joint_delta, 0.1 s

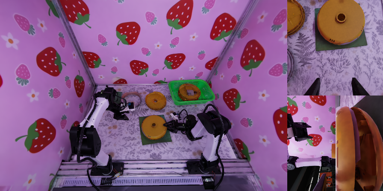R joints 14 114 20 77 -70 75, 256 -84 74, 11 99 -9, -1 -9 -100, 32. L joints -5 91 80 -75 35 83, 285 185 180, 1 -58 -82, -100 0 0, 49. Camera -118 77 874, 64 -1 -77, -1 -100 0

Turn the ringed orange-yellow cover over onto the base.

R501511501508501494501 L500500500500500500501
